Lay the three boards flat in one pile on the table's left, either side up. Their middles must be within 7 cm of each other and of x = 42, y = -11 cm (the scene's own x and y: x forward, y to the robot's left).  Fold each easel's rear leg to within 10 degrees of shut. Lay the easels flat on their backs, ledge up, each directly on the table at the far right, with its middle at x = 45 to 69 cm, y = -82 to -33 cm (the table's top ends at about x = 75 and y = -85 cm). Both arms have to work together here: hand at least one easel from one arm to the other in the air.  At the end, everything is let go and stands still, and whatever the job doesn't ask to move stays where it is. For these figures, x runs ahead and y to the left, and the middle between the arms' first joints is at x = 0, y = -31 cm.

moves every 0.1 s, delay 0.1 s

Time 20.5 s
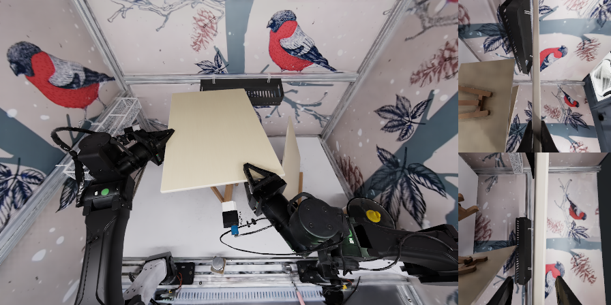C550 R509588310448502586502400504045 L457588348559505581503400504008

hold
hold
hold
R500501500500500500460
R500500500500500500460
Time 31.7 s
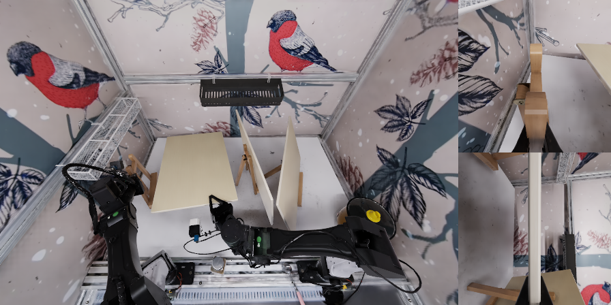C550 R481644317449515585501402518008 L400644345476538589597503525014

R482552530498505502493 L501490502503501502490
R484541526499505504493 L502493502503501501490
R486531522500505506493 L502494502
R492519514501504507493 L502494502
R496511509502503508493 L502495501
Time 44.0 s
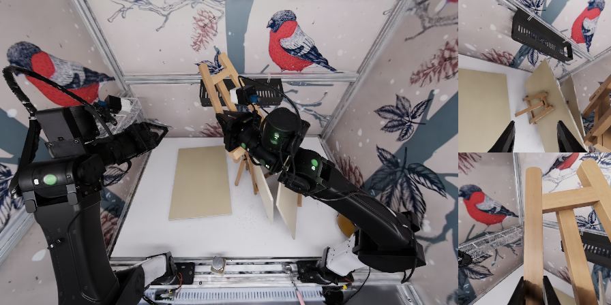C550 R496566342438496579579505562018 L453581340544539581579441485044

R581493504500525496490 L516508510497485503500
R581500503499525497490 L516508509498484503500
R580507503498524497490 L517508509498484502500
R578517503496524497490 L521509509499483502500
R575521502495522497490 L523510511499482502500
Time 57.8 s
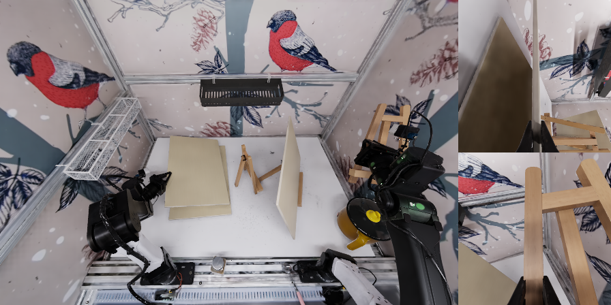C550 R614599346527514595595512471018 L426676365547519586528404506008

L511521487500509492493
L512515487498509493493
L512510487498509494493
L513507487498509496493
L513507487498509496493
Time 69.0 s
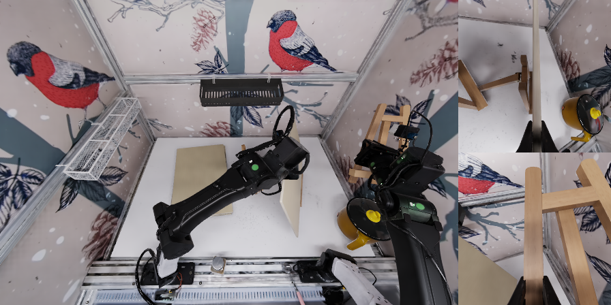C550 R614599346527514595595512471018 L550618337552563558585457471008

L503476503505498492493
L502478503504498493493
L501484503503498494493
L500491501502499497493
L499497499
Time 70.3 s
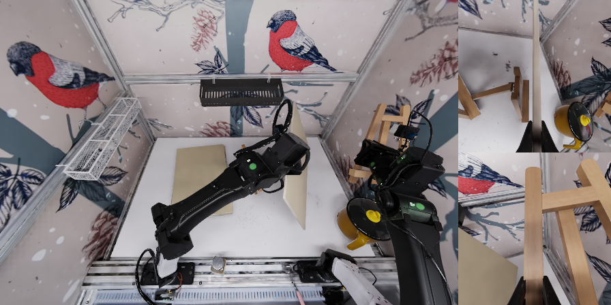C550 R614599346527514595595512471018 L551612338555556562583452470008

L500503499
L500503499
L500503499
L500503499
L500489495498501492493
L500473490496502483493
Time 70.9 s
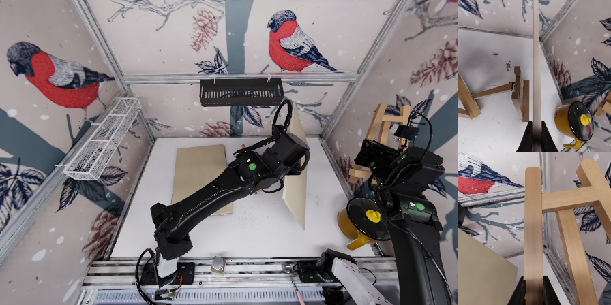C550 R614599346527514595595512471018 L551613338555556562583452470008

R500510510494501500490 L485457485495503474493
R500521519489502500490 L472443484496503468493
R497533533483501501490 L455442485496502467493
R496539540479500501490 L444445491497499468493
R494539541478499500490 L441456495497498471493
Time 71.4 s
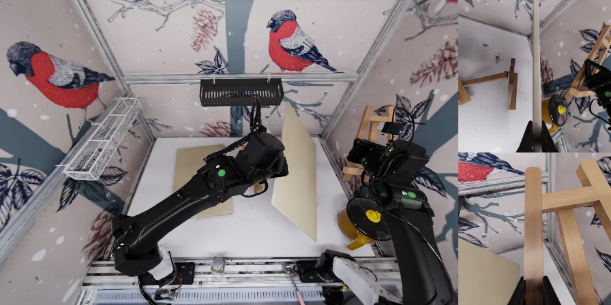C550 R612606354524524594596511472018 L538602330567547557569432474008

R493538541479498500490 L443469495496499475493
R494538539479498500490 L446479494495500478493
R495539539479497500490 L448485492495502480493
R497541538478496500490 L449488491495502481493
R497543537477496501490 L449488490496502481493
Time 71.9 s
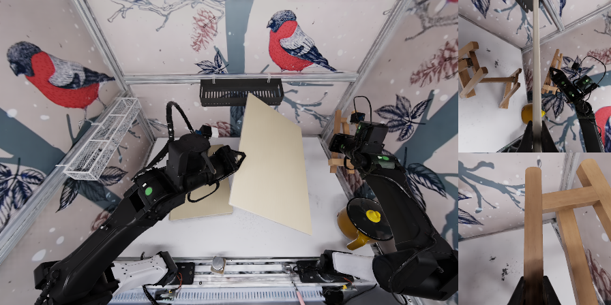C550 R609621373518549585597506476018 L507594328572533562551415485008

R497545536477495501490 L453489490497502483493
R496546535477494502490 L456491491498502485493
R498543536479494502490 L464495492499503488493
R500539538482494502490 L468499493498503490493
R501537541489496501490 L474503493498504492493
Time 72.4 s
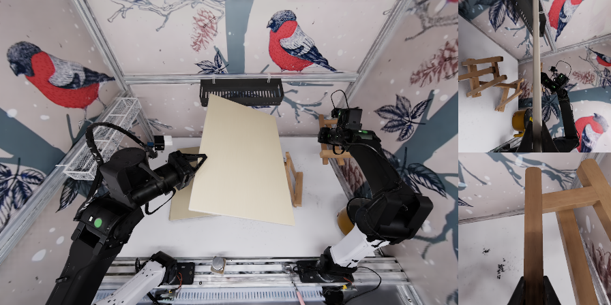C550 R609636393512568572598503481018 L481592325568522570537407493008

R502538542494497501490 L476504494497504493493
R502544539497499500490 L478507494497505494493
R502545540 L480508494496505494493
R500546539 L481510494496505494493
R499544540 L482511494496505494493
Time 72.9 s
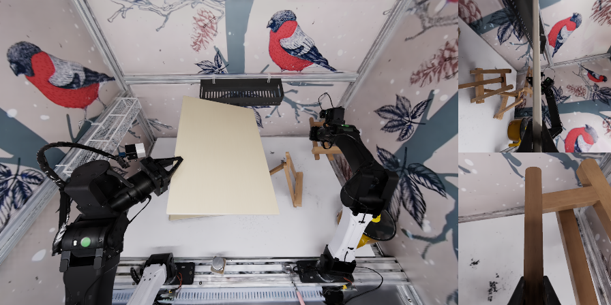C550 R610653409510573567599502483018 L464593324561516577529404497008

R499542536 L481513494497505494493
R500542533504500500490 L480514494497505494493
R502543525503501500490 L479516494498505495493
R502544519503501500490 L478518495498504494493
R501550511 L470525499498501495493
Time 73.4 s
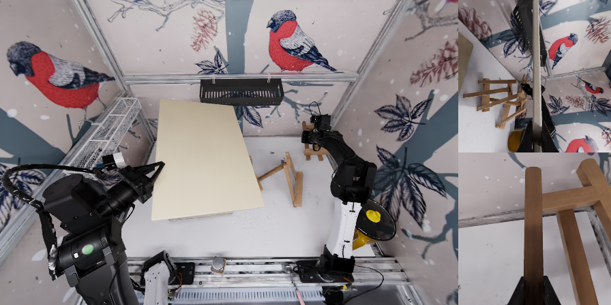C550 R609670421509572569599502484018 L452595321552513584528404497008

R500557505498501500490 L462530502499497495493
R500554501496501500490 L460541509498495497493
R500547499496501500490 L462551514498495498493
R500541496495501500490 L477551516499499498493
R500537494495501500490 L487544517501500499493
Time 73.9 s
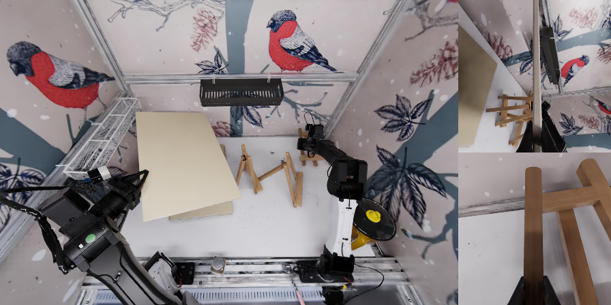C550 R609686423509572568599502484018 L435610324538516591530405504008

R500530494495501500490 L495538519503503501493
R500525494495501500490 L503534519504505501493
R500521494495501500490 L506534522505508501493
R500519494496501500490 L505537523505508501493
R500519494496501500490 L503536525504509502493
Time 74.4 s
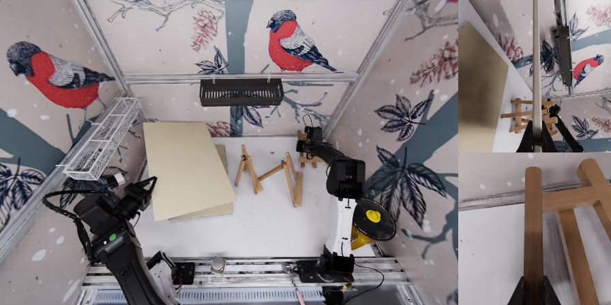C550 R609689422509573568599502484018 L434629331538516591534406502008

R500520494495501500490 L501534526505510503493
R501518495495501500490 L498534529504511502493
R501514495496501500490 L497536529504512501493
R501508496 L497536529502512500493
R501504497 L498534528502514500493
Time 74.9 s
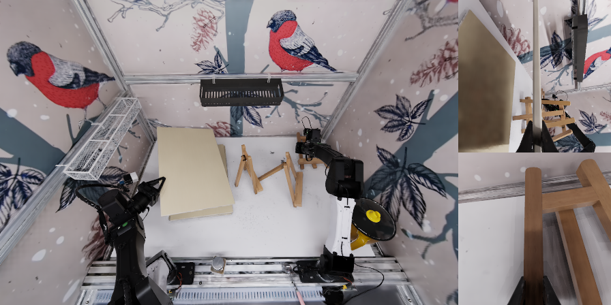C550 R609693422509574567599502484018 L433647342546517587533406501008

R501504497 L499530528502515500493
R501504497 L499529527501516499493
R501504497 L501522520503513498493
R501504497 L501516513505511498493
R500504497 L504516505506509497493
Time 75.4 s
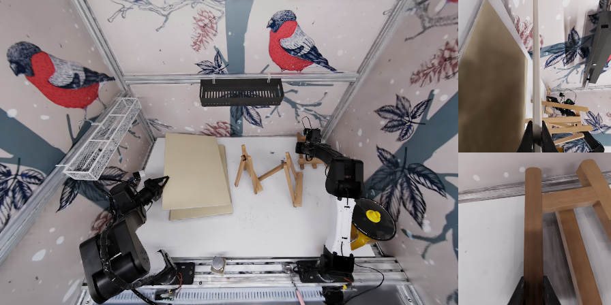C550 R609693422509574567599502484018 L429663353552520583531405504008

R500504497 L507520500504509495493
R500504497 L509528496501508493493
R500503498 L510533493498508492493
L510535490495508490493
L511535489493507489493
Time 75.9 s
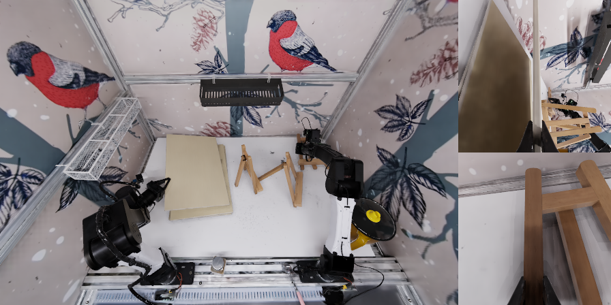C550 R609694421510576565599502483018 L428672355552517584530405501008

L511525489494507490493
L512516490496508493493
L510509491498508495493
L510509491498508495493
L510509491498507495493
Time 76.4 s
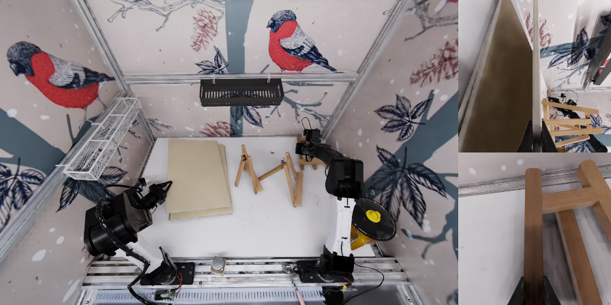C550 R609694421510576565599502483018 L428677355553518583525403505008

L511509491498508495493
L510508491498507496493
L508507492498506496493
L506505494498504497493
L504504496498502497493
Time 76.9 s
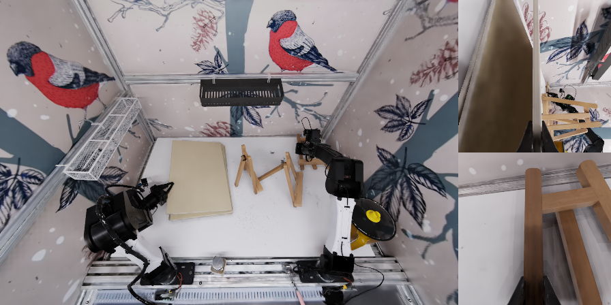C550 R609694421510576565599502483018 L431679353558516580523403503008

L501503497498501498493
L500502499
hold
hold
hold
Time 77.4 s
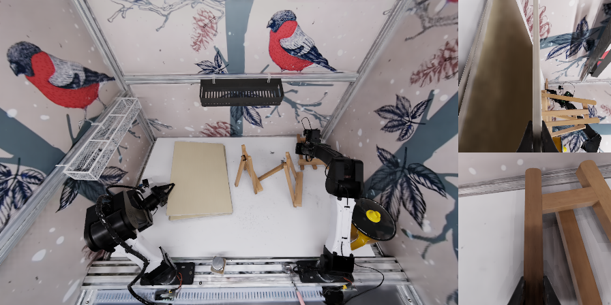C550 R609694421510576565599502483018 L431679352560516578522402503008

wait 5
R500499501501500500527 L499511498496499504537
R500499501501500500527 L499520496494498510537
R500500500500500500522 L499523497494498517525
R500502497 L497520500497498524500
R499494490495501501500 L494517503499498528500
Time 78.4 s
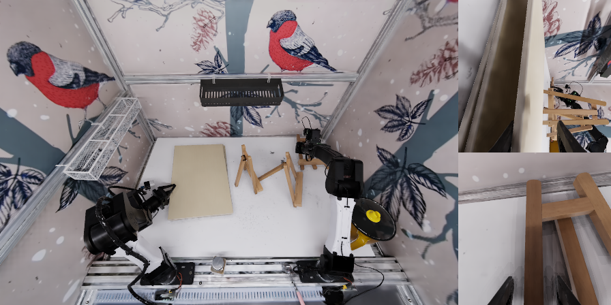C550 R609693422510573567599502484044 L432684351559524577527404510044

R499485484493501501500 L495516504499498529500
R500465484497502499500 L496516503499499528500
R501443486502503497500 L496515503499500528500
R500428479509504493500 L496512500500502524500
R497423471512506490500 L495510498500504520500
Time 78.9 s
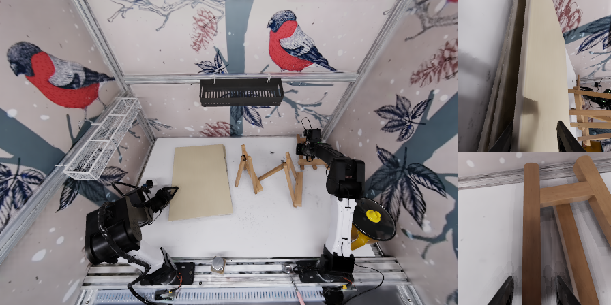C550 R610692418511577563599500483044 L432689350551541575552415511044

R492431457512506488500 L486504495499504512500
R489438453511506487500 L479501492498503506500
R490443444510506487500 L469494492495498503500
R492443440511506486500 L466486493494495502500
R494443436512507486500 L483478496491492507500
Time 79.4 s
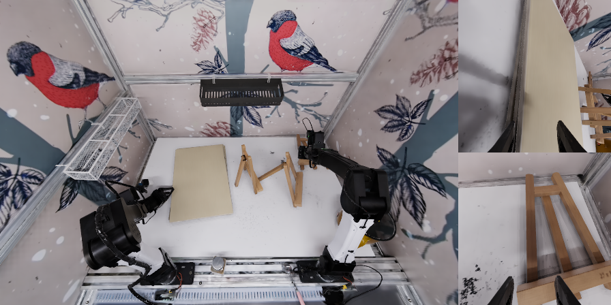C550 R603674394524570567597487479044 L423688349548547574559420514044

R494444434513508486500 L499474496489490511500
R492448433514508486500 L522475494488489515500
R491453431514509486500 L535478495487487517500
R491459430515509486500 L540484493487487517500
R492463429516510486500 L537490489487486516500
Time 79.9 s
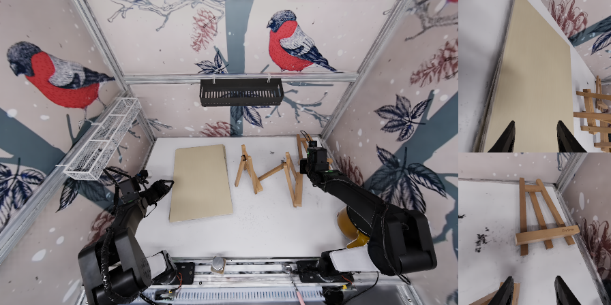C550 R596661369536558573593474475044 L432672350537556574570430517044

R491469429518510488500 L530495488488485515500
R490474430519509489500 L526493491490485516500
R490480437519508491500 L523485495494485516500
R491485443519507493500 L522479497497485517500
R488490453520506496500 L522477496498485517500
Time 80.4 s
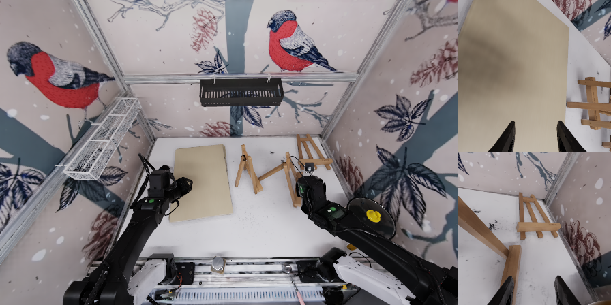C550 R584654343540536584590466472044 L454666346527568569579444524044

R484494460520505499500 L522477496499485517500
R474502475518502500500 L523477495499484518500
R465508488517500501500 L524480494499484519500
R469514500511501500500 L530478493500485520500
R473516508507501499500 L533476492502486521500
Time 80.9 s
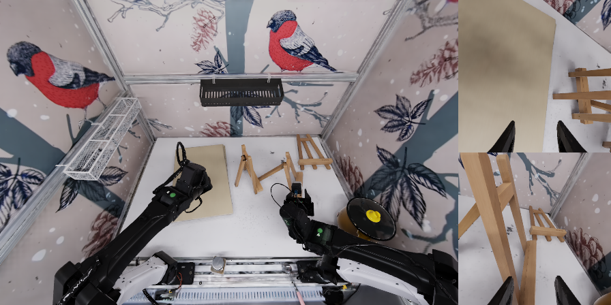C550 R569659332534520592590464475044 L475655343515572568587458526044

R486509508504502499500 L537475494503487521500
R494507506502502497500 L537475495504489520500
R501501502502503498500 L533478499505490520500
R504498500502503499500 L530480501505491519500
R505494498503503500500 L526483505506492518500
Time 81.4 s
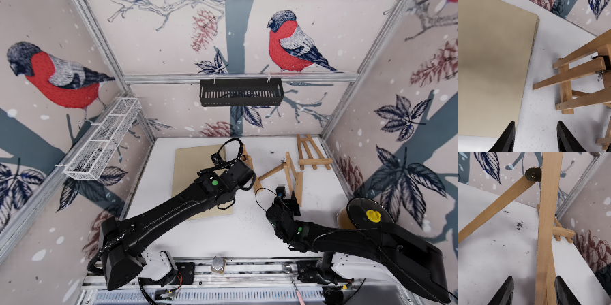C550 R562667335534519592588458477044 L500645340502574567592473528044

R506494498503503500500 L524485507506493518500
R506494498502503500500 L520488511506494517500
R506495498502503500500 L518489514506495517500
R505495498502503500500 L514491517506495516500
R504496498 L512492519506495514500
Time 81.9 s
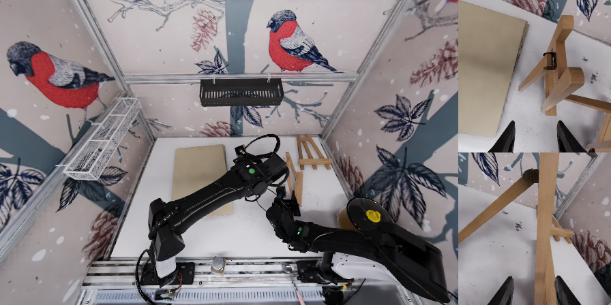C550 R563667334535518592587458475044 L517640344492572569594482530044

R503497499 L510494516507496511500
R502498499 L509494514507497508500
L501496509507497507500
L497497505506497507500
L493499503506497508500
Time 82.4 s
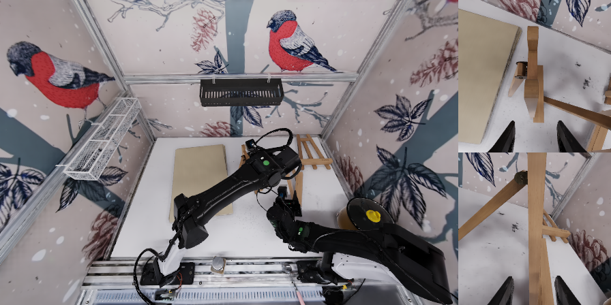C550 R564666334537516592587458473044 L524639349490571570593483531044

L493499503506497508500
L494498503506497507500
L494499503506498507500
L495499503505498507500
L495499503504498506500
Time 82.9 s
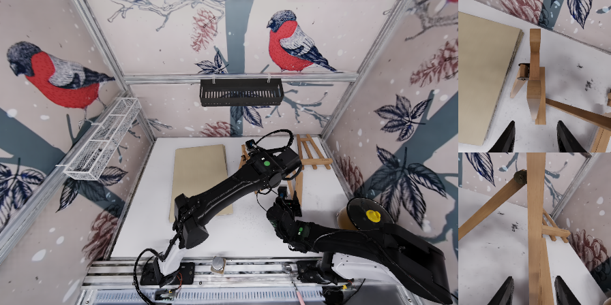C550 R564666334537516592587458473044 L524638350488569571594484532044

L496500503503498504500
L497499502
L498496501
L499497500
L500498499
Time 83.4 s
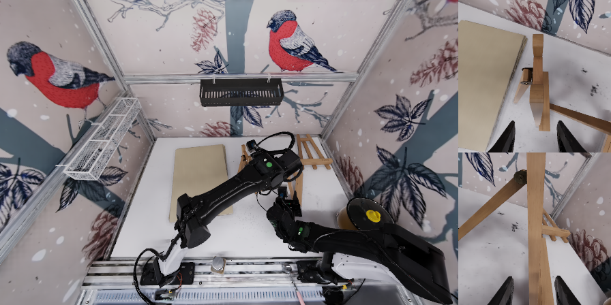C550 R564666334537516592587458473044 L523639350483566573594488533044

L500498499
L500498499
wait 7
R496497507501498502500 L505501506501502497500
R494495513503496504500 L510504514502504495500
R497498519503496503500 L508510520502504495500
R503504521502497501500 L505514524502504496500
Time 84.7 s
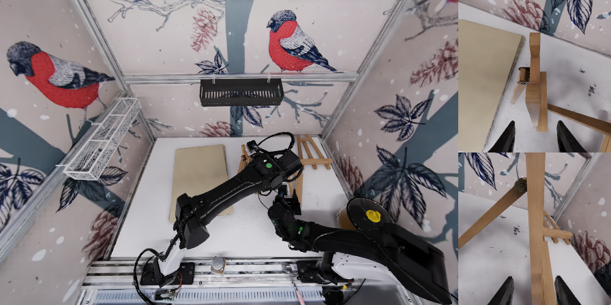C550 R563664336536515592588462472044 L524640351485566574594486531044

R510512517499500498500 L495516522500502499500
R513516512497501496500 L489515518499500501500
R509512506497500497500 L492508512
R504510502497499498500 L496501507
R500506500498498499500 L499497505
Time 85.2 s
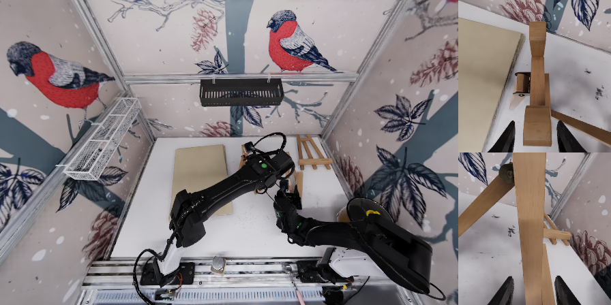C550 R567667342539516591586460470044 L522647356484566573594487531044

R500506499 L499497504
R500506499 L498497504
R500506499 L498498504
R501505499 L498499503
R501505499 L498499503
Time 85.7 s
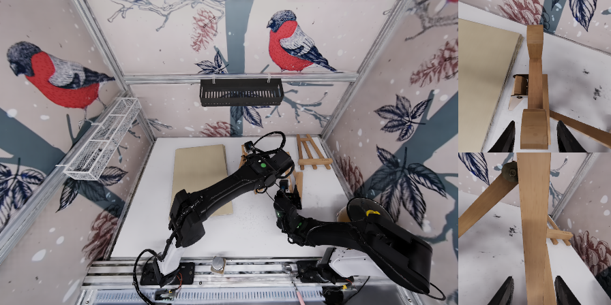C550 R567668342538516591587460471044 L522647357486566574594486530044

R501503499
hold
hold
R500500500500500500460 L500500500500500500460
R500500500500500500460 L500500500500500500460
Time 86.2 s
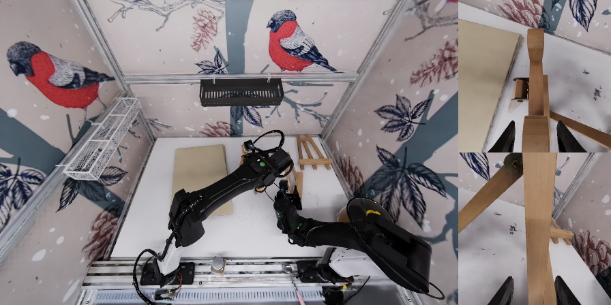C550 R567669342538517591587459472033 L522647358486566574594486530033

R500500500500500500478 L500500500500500500479
R499501500500499499488 L499501500500500501488
R499501500500499499488 L499501500500500501488
R499500500500499500488 L499501500500500501488
hold
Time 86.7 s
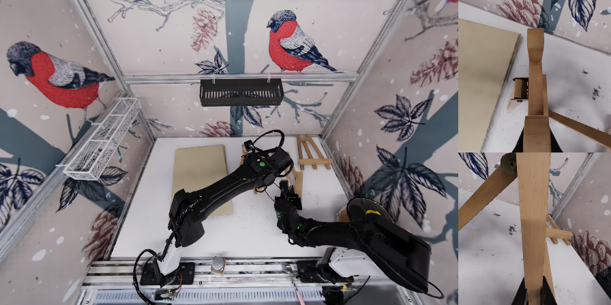C550 R568668342538516591587459471013 L522646358487566574594486530013

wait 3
L496491498498501502490
L494481497497503502490
L492465514500503492490
L493452533505502479490
L493449554510499464490
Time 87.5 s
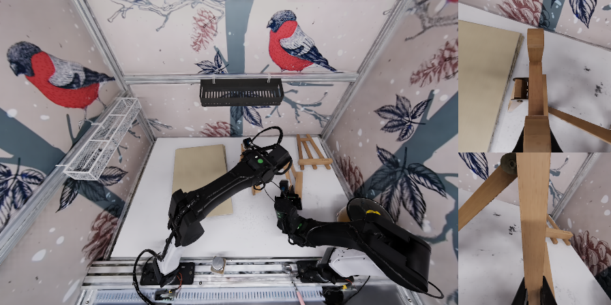C550 R568668342538516591587459471013 L520644359488569571595488528013

L496443567514497453490
R503497499495498493490 L507452566515497447490
R506493498490496487490 L520464561514498446490
R504477505488492479490 L531475554512500446490
R501463513487488472490 L537475550511501445490
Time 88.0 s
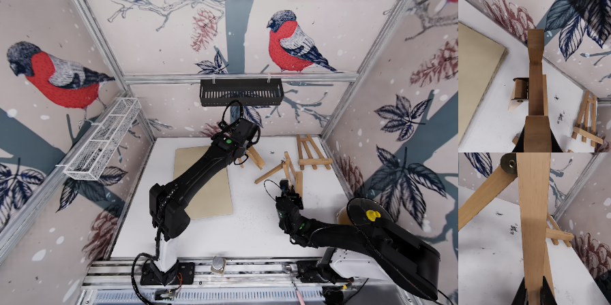C550 R568667341535518592586455476013 L511636382510565576577446536013

R494455526486484463490 L540473550512502443490
R488452534487480457490 L539474551512501443490
R487456539486478452490 L535480553511501444490
R488461540486477449490 L533484551511502445490
R490467540485478447490 L532483547511503445490
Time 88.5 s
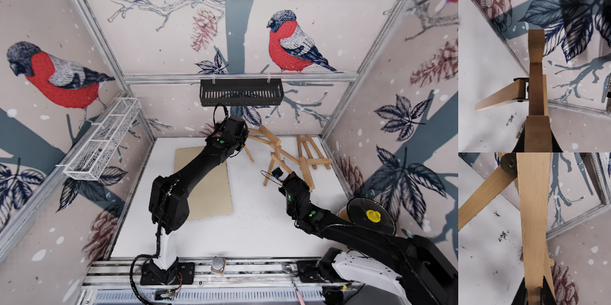C550 R567653351525522594561421503013 L517638398537548580536414536013

R490473541485478446490 L530478544513503446490
R492475542487479447490 L527478541514504450490
R495474542489480449490 L524479538516505453490
R496477540496487463490 L514498527514505468490
R494477538503493476490 L504515517513505482490
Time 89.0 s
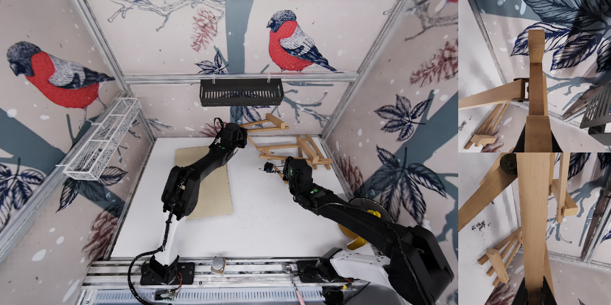C550 R567647366516531594499405532013 L523649414550526583491407534013

R490494527510499494490 L497528507511506492490
R489505520515504507490 L495537503509506498490
R488515513516505512490 L496540502507508503490
R488523509514506513490 L497541501506508506490
R488525508513506514490 L498532502506509507490
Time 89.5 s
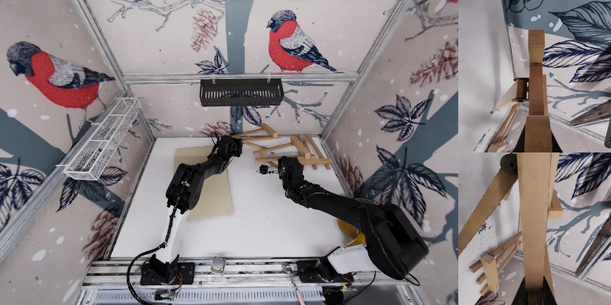C550 R563661372515533593487407535013 L517674415552530580494408538013

R489523509513507515490 L499524504506509508490
R491521509513508515490 L501514506507508506490
R491521508513508515490 L501510507507507504490
R493518507511507514490 L503511507505505502490
R494516507510507513490 L503516507503504501490
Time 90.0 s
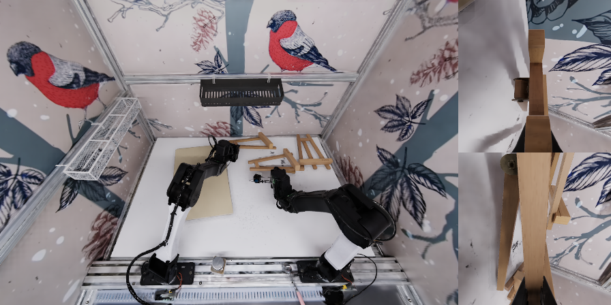C550 R559681372515536592493407537013 L514681415553534578506407537013

R497510507509506510490 L504515506502503500490
R498508506507506507490 L505514504501503500490
R498503504506504506490 L505513503
R499501503505504505490 L505513503
R499501503504503505490 L504513503
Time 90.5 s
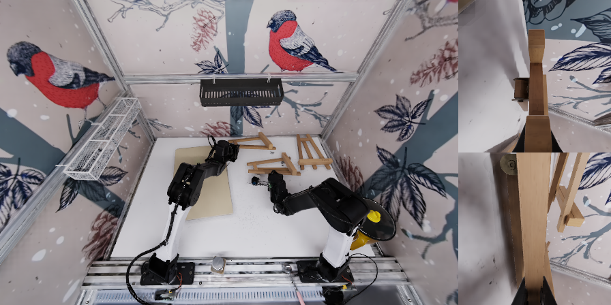C550 R558687373517534593498406534013 L514682416554533578507406535013

R499501502503503505490 L505513503
R499500502503503504490 L504512502
R499501502503503504490 L503510500
R499501502502502503490 L502508498
R500500501501502503490 L501507497
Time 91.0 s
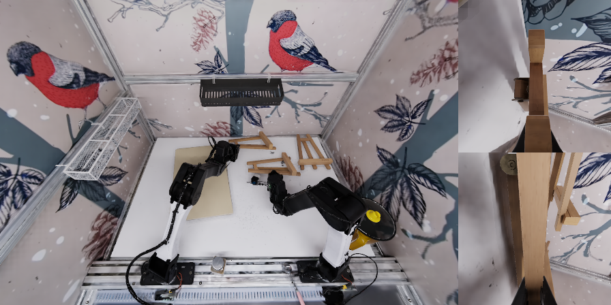C550 R558687373517532593501405532013 L515683418555530578506406532013

L501507497
L501507497
L501507497
L501506497
R500502500 L501506497
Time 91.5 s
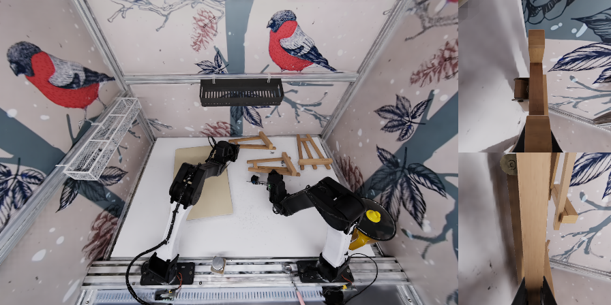C550 R558687373518531593504405531013 L515683418555530578506406532013

R500502500 L501506497
R500502500 L501506498
R500502499 L500506498
R500502499 L500506498
R500502499 L500506498
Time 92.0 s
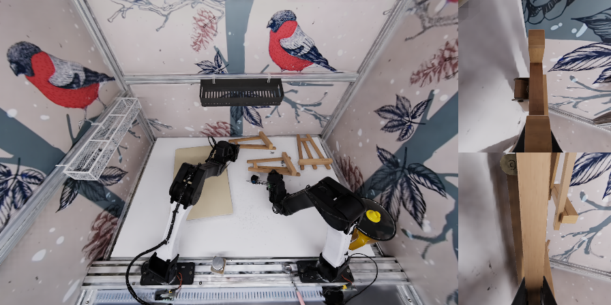C550 R558687374518531593504405531013 L515683418555531578506406533013

R500502499 L501506498
R500502499 L500506498
R500502499 L500505498
R500502499 L500505498
R500502499 L501505498
R500502499 L500504498
R501502499 L500504498
R501502499 L500504499
L500504498
L500504498
L500504499
L500504499
L500503499
L500503499
L500503499
R502512495493500501532 L498516495494502508532
R503523491485501502532 L497529491489504515532
R503522491482502504524 L496527493488505519524
R501510495484503507500 L495506501495503517500
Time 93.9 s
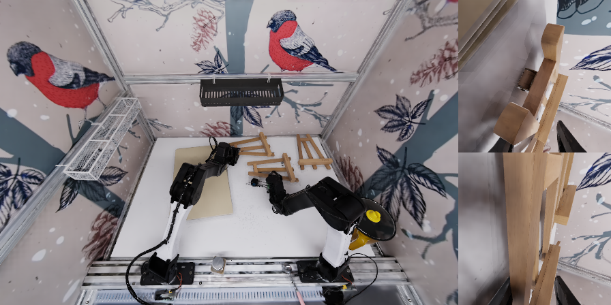C550 R558693371518541589503409542043 L515693413556545570517412544044

R499503498485503509500 L494504504496502517500
R499504497484502509500 L493503506497501518500
R498505497484502509500 L492506506496501518500
R497506496484501509500 L490509506496501519500
R497504498485502509500 L491506510498500518500
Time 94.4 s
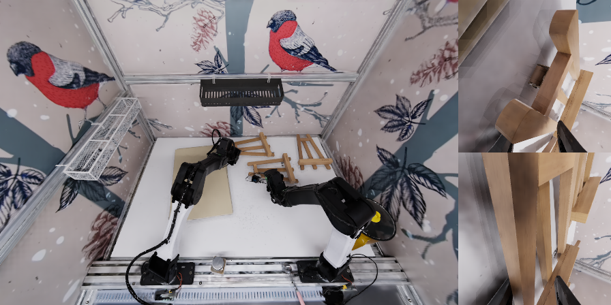C550 R559694371519559578516419557044 L515695412552563557539423550044

R497503499486502509500 L493503513500499517500
R496500491490501507500 L491496513505497512500
R496497484493501505500 L490489512510496508500
R498490470493499502500 L482486500510495505500
R502485461493498498500 L475482490509494504500
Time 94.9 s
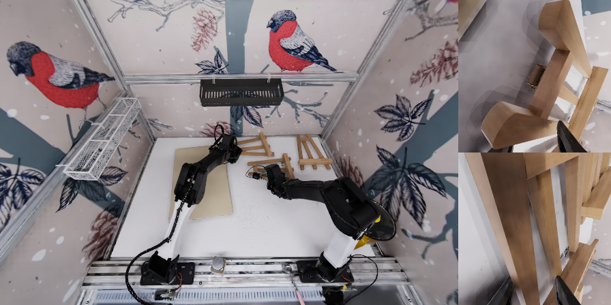C550 R560695370518569570524428565044 L516695412549569553548428550044

R507464462493496497500 L463469476505494505500
R511444472495496497500 L458455471504495505500
R512423486501498500500 L453438471505495504500
R510414495505498502500 L453422476508495502500
R505420506510499504500 L456407485513495500500
